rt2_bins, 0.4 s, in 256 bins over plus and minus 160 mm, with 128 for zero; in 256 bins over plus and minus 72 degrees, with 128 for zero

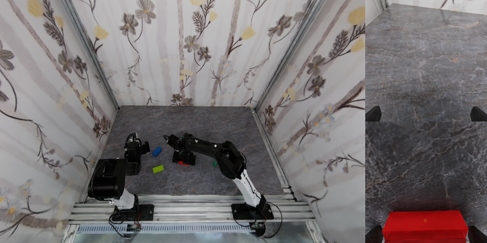R 265 42 15, -3 -3 -100, -18 -98 3, 88. L 379 335 67, 88 16 -45, 19 -98 3, 95. Camera -125 67 899, 63 -2 -77, -1 -100 1

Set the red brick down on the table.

0 128 128 128 128 128 128 19 128 128 128 128 128 128 0
